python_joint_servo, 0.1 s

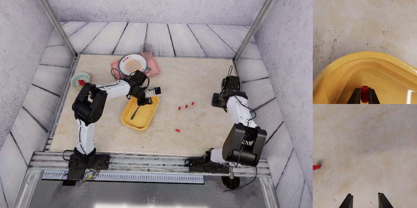R joints -11 80 55 -40 0 -1, 316 -367 121, 41 -8 -91, -18 -98 0, 30. L joints -32 120 80 -29 24 45, 352 9 40, 6 -51 -86, -99 -14 1, 8. Camera -165 -37 951, 48 1 -87, 3 -100 1
right.servo_j([-0.189, 1.399, 0.956, -0.703, 0.008, -0.021])
right.gripper.move(0.030)
left.servo_j([-0.555, 2.086, 1.388, -0.514, 0.425, 0.794])
left.gripper.move(0.008)

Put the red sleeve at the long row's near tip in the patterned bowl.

left.servo_j([-0.469, 1.969, 1.512, -0.812, 0.410, 0.772])
left.gripper.move(0.004)
